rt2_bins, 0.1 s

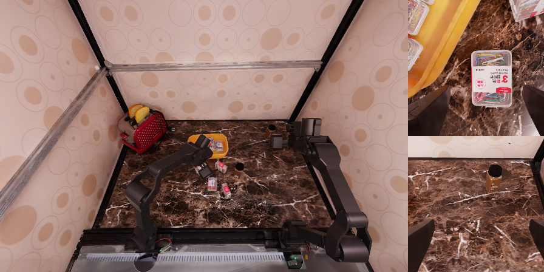R 350 -312 284, 76 -2 -65, -1 -100 1, 86. L 348 76 76, 33 -15 -93, -82 -54 -20, 63. Camera -124 55 876, 64 0 -77, -1 -100 -1

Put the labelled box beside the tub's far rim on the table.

0 128 128 128 128 128 128 1 134 125 130 125 127 138 69
